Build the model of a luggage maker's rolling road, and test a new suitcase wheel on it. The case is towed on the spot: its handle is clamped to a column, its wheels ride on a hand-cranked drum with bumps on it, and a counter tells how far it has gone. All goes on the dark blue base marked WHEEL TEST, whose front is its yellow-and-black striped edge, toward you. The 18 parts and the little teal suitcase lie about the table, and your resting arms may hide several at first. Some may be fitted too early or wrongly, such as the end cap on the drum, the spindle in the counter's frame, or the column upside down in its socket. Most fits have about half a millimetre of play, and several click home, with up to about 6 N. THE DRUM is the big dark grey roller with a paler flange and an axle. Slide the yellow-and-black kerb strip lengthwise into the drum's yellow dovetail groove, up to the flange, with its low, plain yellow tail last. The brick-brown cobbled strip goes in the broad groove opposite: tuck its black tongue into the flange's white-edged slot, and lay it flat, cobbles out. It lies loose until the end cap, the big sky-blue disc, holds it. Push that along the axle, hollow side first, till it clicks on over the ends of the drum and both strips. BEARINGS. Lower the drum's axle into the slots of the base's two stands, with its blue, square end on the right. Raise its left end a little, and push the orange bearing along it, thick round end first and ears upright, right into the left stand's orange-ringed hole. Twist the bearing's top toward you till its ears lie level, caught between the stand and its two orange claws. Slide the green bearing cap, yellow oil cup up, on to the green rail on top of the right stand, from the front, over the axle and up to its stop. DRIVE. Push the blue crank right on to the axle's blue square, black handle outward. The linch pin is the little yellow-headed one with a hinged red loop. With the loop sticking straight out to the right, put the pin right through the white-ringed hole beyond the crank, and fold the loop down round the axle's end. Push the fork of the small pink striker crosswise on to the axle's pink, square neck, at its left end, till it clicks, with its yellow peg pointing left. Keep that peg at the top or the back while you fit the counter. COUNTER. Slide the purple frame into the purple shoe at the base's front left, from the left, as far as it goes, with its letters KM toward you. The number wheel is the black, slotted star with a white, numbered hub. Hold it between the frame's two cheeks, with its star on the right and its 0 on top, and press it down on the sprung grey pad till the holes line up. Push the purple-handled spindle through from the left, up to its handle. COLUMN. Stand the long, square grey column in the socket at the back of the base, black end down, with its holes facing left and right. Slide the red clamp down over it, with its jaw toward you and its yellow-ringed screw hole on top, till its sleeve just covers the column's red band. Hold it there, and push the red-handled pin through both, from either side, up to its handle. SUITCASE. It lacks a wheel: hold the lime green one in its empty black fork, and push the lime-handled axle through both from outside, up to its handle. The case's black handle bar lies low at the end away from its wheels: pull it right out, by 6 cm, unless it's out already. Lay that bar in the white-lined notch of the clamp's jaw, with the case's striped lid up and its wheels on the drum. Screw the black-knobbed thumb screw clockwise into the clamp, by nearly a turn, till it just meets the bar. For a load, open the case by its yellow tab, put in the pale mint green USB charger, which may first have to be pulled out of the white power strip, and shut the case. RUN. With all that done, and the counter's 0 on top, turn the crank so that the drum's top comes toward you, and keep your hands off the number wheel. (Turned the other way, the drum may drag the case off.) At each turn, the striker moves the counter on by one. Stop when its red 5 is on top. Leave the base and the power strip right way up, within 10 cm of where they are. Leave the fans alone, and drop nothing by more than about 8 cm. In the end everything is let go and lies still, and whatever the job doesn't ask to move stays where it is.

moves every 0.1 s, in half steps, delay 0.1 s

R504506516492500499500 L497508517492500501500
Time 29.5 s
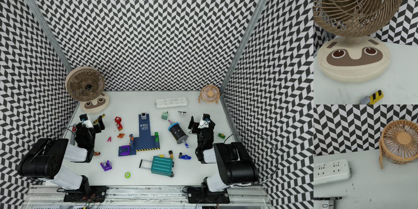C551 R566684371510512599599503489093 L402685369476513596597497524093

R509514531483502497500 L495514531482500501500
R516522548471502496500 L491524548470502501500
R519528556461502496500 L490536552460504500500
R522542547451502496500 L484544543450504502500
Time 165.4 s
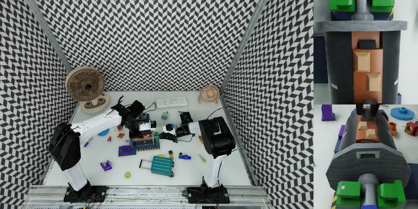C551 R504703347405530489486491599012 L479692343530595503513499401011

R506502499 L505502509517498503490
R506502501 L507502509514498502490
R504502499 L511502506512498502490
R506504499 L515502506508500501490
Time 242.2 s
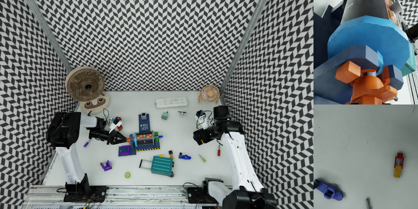C551 R560677338482591538590500543092 L455702342596525488510429430019

L527500504
L525500504504504497490
L521500505506504497490
L519500505506504497490
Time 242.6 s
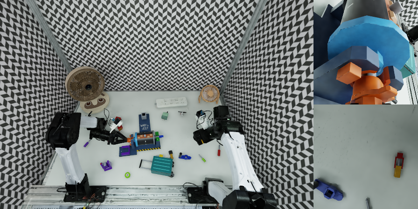C551 R560677338482591538590500543092 L456702342596525488511428431019

L519500505506506497490
L519500505508506497490
L519500505508506497490
L517500505508506497490
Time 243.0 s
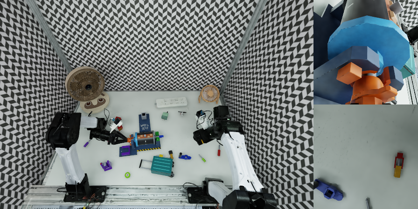C551 R560677338482591538590500543092 L457702342596525488511428432019

L517500505506504497490
L511500506
L505502503
hold
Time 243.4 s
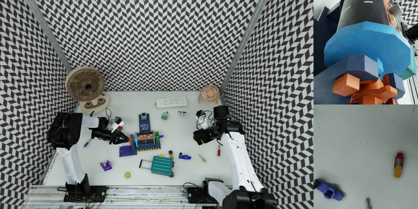C551 R560677338482591538590500543092 L459702342596525487509430430019

hold
hold
L504500501
L508498499498496500490
L510496498
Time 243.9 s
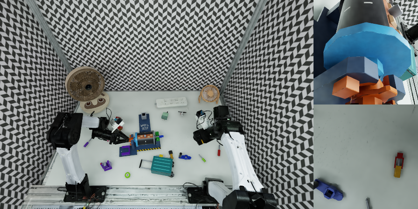C551 R560677338482591538590500543092 L459702342596525487509429430019

L510494500504498499490
L508494501
L510492500506502499490
L500500500500500500490
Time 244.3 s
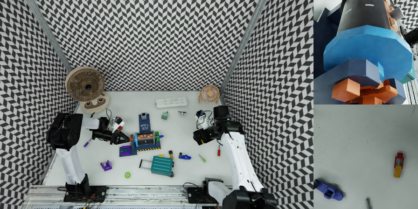C551 R560677338482591538590500543092 L460702342596524488510427432019

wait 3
L502500502514500502490
L502500502527500506490
L502500500542500508490
L502500502552500510490
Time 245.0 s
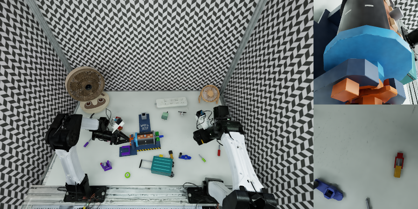C551 R560677338482591538590500543092 L460702342597524490510430429019

L502500502554500510490
L503500504556500509490
L503500504556500509490
L503500504558500511490
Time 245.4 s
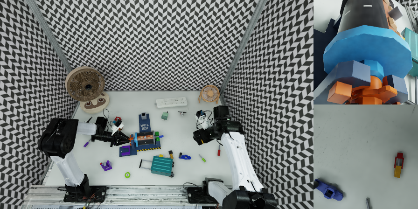C551 R560677338482591538590500543092 L460702342596529497512451414019

L503500504558500511490
L502500502558500511490
L502500502558500511490
L502500502560500511490
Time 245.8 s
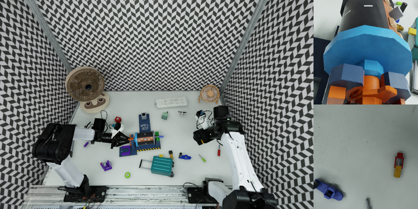C551 R560677338482591538590500543092 L460702342595532506514475404019

L503500504560500511490
L503500504560500511490
L503500504560500511490
L501500504562498511490
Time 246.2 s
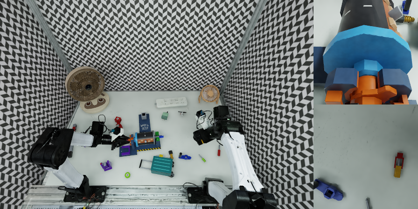C551 R560677338482591538590500543092 L460702342593533514515501401019

L503500504562498511490
L503498504562498511490
L503498504562498511490
L503498504563498513490
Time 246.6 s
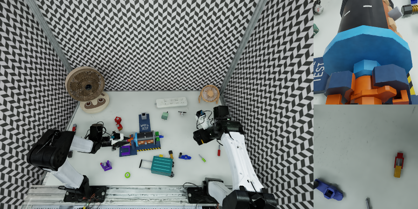C551 R560677338482591538590500543092 L460702342592530523514528405019

L501498504562498511490
L501498504562498511490
L501498504560498509490
L501498504560496509490
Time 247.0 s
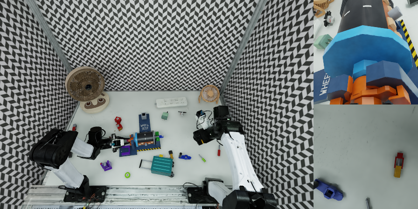C551 R560677338482591538590500543092 L460702341591527531513553416019

L503498504552496508490
L503496504546496509490
L503496504531496507490
L503496504521496507490
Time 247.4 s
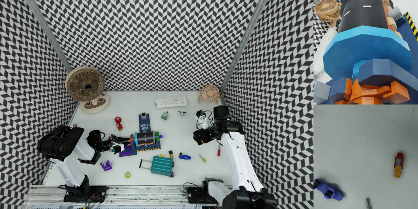C551 R560677338482591538590500543092 L460702341591521536511570429019

L503498504515496506490
L503498504513496504490
L501498504513496504490
L503498504513496506490
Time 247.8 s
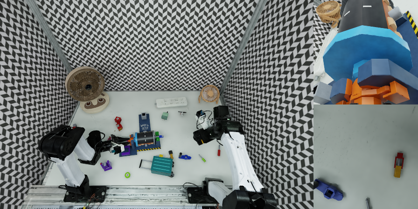C551 R560677338482591538590500543092 L460702341591521536511571431019

L503498504513496506490
L501498504513496506490
R514510512500512500460 L500498502507498503514
R528522526500522500460 L500500502500500500507
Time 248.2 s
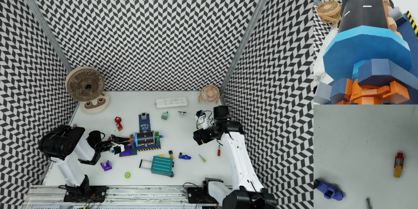C551 R560677338482591538590500543082 L460702341591521536511571431020

R549536541500536498460 L481496497
R561542551502546498477 L462496488
R547526543506536497488 L464496487
R551522545510540496500 L444490494492488503500
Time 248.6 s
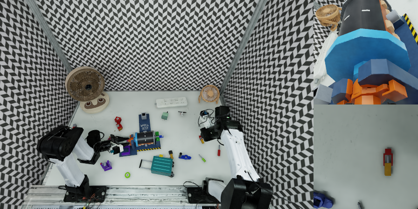C551 R566683342488592537596501529031 L458701341592520534510572431026

R560524547512544498500 L432490503484482504500
R551522539508536499500 L438494506485480506500
R556528538508540499500 L449500512475478506500
R561526541510544496500 L456506519462474506500
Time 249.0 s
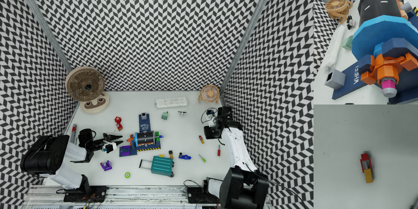C551 R574688347496592539599500511030 L450697341590521539514570430026

R575534541512552496500 L447496526457466507500
R583540540512556496500 L438490532453458509500
R584538533514558496500 L436492520447454510500
R586536533517558495500 L436498508443454511500
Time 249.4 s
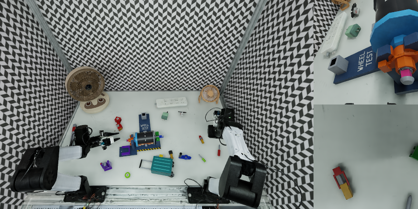C551 R584695350505592540599500487030 L445692345585528544521560423026

R585532527517558495500 L437500496443452511500
R587532525519558495500 L438502489441452511500
R578526522517552493500 L441502483443452511500
R571522517517548493500 L440502481443450511500
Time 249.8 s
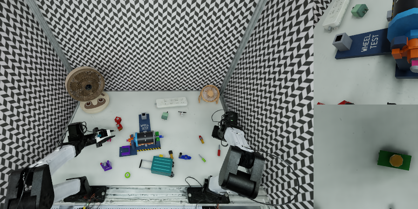C551 R595703351517590539592500461030 L439686345576540551533544416026

R549508517515532494500 L442504479445450511500
R533498515513520494500 L442502477445448513500
R519492515509512495500 L444502476448448514500
R514494512507508495500 L446502476450450516500
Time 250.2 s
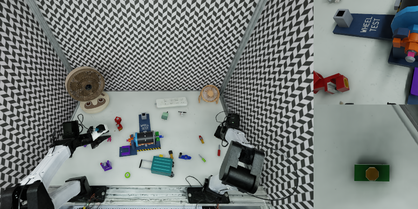C551 R601706352524588540585501448030 L434683342566554553547526416026

R511496508506506497500 L446502476452448516500
R509496509506506497500 L444502476454448515500
R509498507504504497500 L444500476456448517500
R507500503 L444496478458448519500
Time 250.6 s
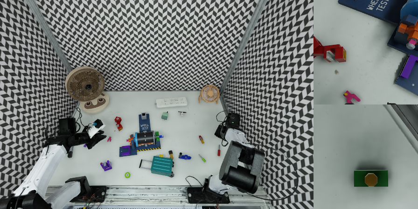C551 R602705353526587542584501446030 L428680340553567552563510423026

L444496480461448520500
L443496485465448520500
L449502488471456519500
L452504491474460518500
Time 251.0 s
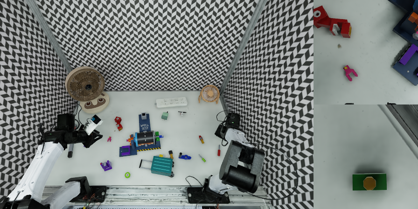C551 R603705354527587542584501445030 L424678338540578548576501435026

L455504495476464518500
L453498497478464518500
L458498501484468517500
L457498499484470517500
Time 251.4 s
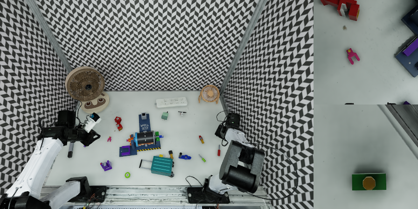C551 R603705354527587542584501445030 L421677337531585543584497445026

L457498499482468517500
L460496502486472516500
L466498501492478515500
L469500499496484515500
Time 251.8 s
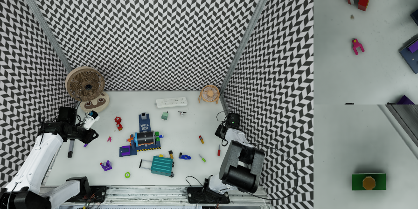C551 R603705354527587542584501445030 L419677337525589539589495454026

L473500498498488512500
L474498502500490512500
L474496504502490512500
L478496503502492512500
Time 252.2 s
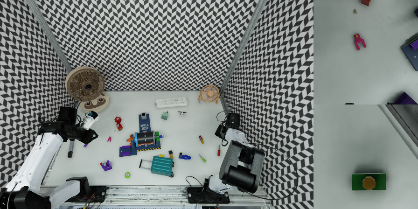C551 R603705354527587542584501445030 L418677336522590538590496457026

L482498503501494508500
L488498502501496506500
L494498501
hold
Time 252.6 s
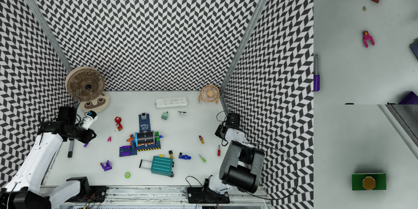C551 R603705354527587542584501445030 L416677337517591538591500459026

hold
hold
hold
R505516507
R510530515
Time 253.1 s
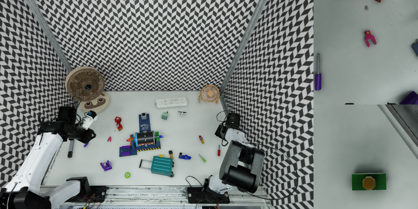C551 R603705354527587542584501445030 L415677337517591539591501459026

R513534518
R511530521
R512518522506500497500
R512512522508500497500
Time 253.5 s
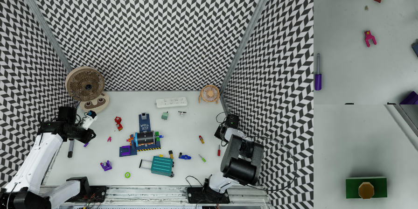C551 R604711354526588539583500444030 L415677337517591539591501459026

R509512521506500497500
R509508517506500497500
R509508517
R509510517
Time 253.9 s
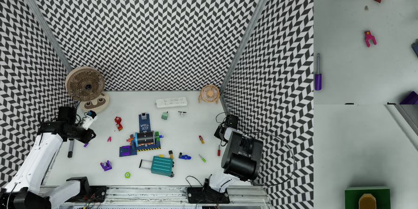C551 R605714356526588540583500444030 L415677337517591539591501459026

R508512515
R506510513
R506502511
R505498509
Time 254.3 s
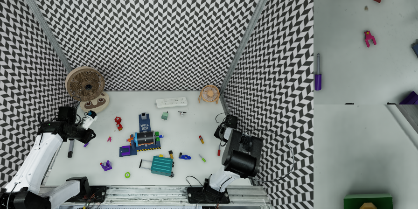C551 R606716357526588540583501444030 L415677337517591539591501459026

R503496508
R503498508
R503498506
R503498506
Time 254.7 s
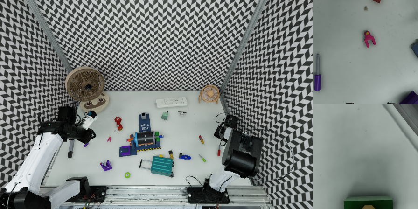C551 R606716358527587541583501444030 L415676337517591539591500459026

hold
hold
hold
hold
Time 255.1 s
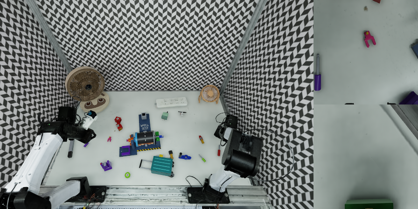C551 R606716358527587542583501444030 L415676337517591539591500459026

R500500500500498500470
R500500500500498500470
R500500500500498500488
R498500500500498500488
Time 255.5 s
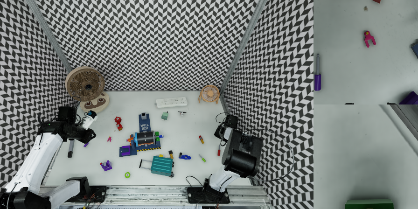C551 R606716358527587542583501444013 L415676337517591539591500459026

R498500500500500500488
R494478501500498500490
R490456500498496500490
R464448500496482501490
R438440504496468501490
R417444503498456500490
R405454501496448501490
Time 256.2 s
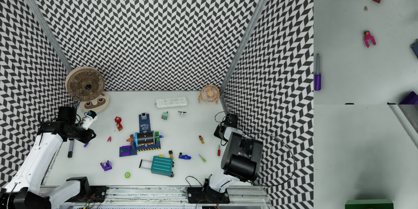C551 R602711357524588541587499451013 L415676337517591539591500459026

R402464493494446501490
R403470485492446501490
R401476475490446502490
R402478467490446504490
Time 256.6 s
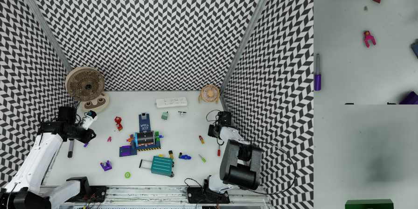C551 R589706358514588545597497475013 L415676337517591539591500459026

R403480460490444504490
R404482458492444503490
R406482458492444503490
R408484456492444503490
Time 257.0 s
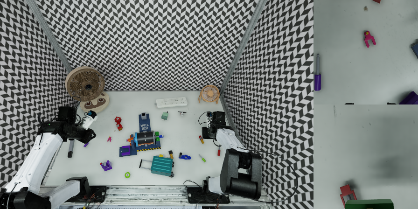C551 R576703354502590544600497501013 L415676337517591539591500459026

R410484457492444503490
R412486455492444503490
R412486455494444503490
R414486455494444503490
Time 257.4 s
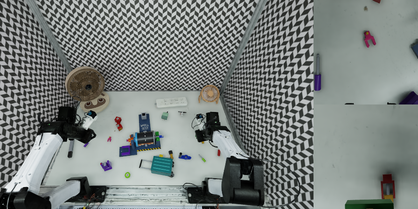C551 R563701350491591541596497528013 L415676337517591539591500459026

R416486456495444505490
R419486458495444505490
R419484460497444505490
R418478464499444506490
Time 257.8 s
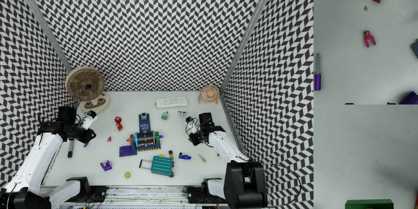C551 R552701345480592535585498553013 L415676337517591539591500459026

R418474468499444506490
R419470472501444508490
R417468476501444508490
R415474475499444508490
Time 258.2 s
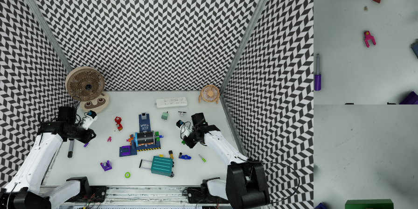C551 R541700341471592528567499574013 L415676337517591539591500459026

R415478473497444509490
R414480471497444509490
R414480471499444508490
R414480469500444510490
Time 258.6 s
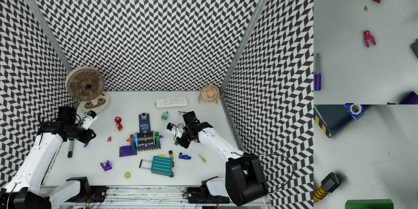C551 R529699339463591519544499590013 L415676337517591539591500459026

R414480465498444510490
R415480463498446510490
R419480460498448510490
R427480459498452510490
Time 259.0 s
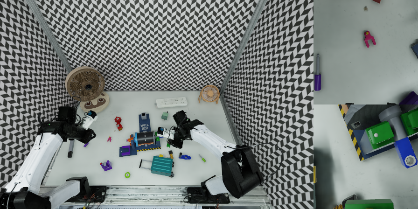C551 R516698336457590509519499598013 L415676337517591539591500459026

R448482466495466509490
R454484467495470509490
R459484468495472507490
R461484470495474507490
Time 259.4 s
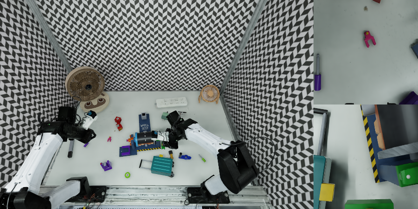C551 R509698333454589502502498600013 L415676337517591539591500459026

R462482480495476507490
R468482489495480507490
R470484492495482507490
R477484494493486505490
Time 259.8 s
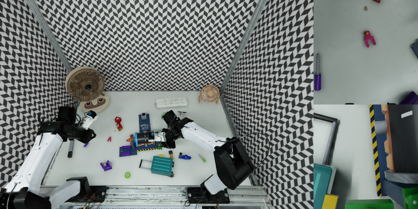C551 R505698333453588498492498600013 L415676337517591539591500459026

R483484495493490505490
R486484498492494503490
R490486500492496503490
R491486495492496503490
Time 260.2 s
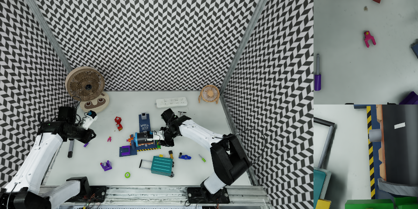C551 R503697335453588497489497599013 L415676337517591539591500459026

R492486489492496503490
R494484489493496505490
R494484489493496505490
R494484487492498503490
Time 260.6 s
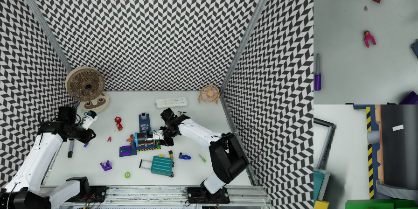C551 R503698335453588496488498599013 L415676337517591539591500459026

R494486489492498503490
R494488489494498503490
R496494490
R499498492
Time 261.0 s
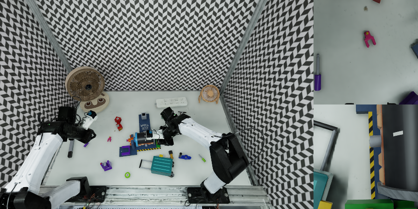C551 R502696334452587494487500599013 L415676337517591539591500459026

R499498496
hold
hold
hold
